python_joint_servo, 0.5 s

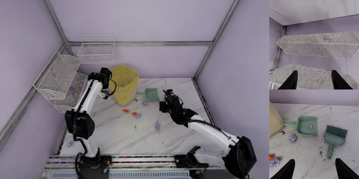R joints 33 70 49 -20 22 18, 331 -163 185, 79 6 -61, 8 -100 1, 72. L joints -10 104 105 -79 -50 102, 388 365 264, 28 72 -63, -95 31 -6, 57. Camera -127 61 904, 63 -1 -78, -1 -100 0
right.servo_j([0.572, 1.218, 0.848, -0.356, 0.384, 0.316])
right.gripper.move(0.072)
left.servo_j([-0.181, 1.816, 1.841, -1.373, -0.875, 1.786])
left.gripper.move(0.057)

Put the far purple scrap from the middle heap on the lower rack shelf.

right.servo_j([0.335, 1.117, 0.805, -0.417, 0.137, 0.109])
right.gripper.move(0.073)
left.servo_j([-0.326, 1.672, 1.663, -1.396, -0.680, 1.558])
